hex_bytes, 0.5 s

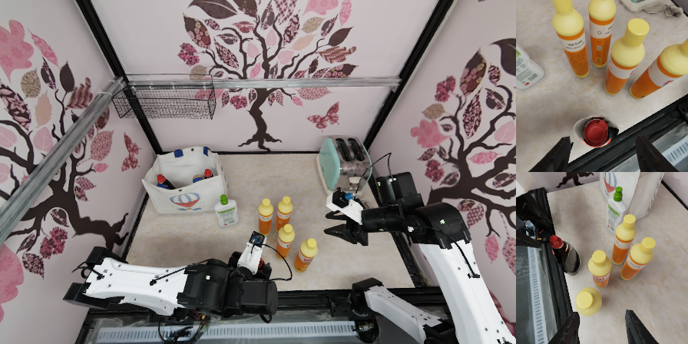R 200 533 262, -72 65 23, 31 1 95, 44. L -2 618 185, 34 71 62, 90 -5 -44, 57. Camera 856, 0 76 64, 100 0 0

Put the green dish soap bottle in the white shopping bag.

8008008008008008007F77588387F08128207FB589
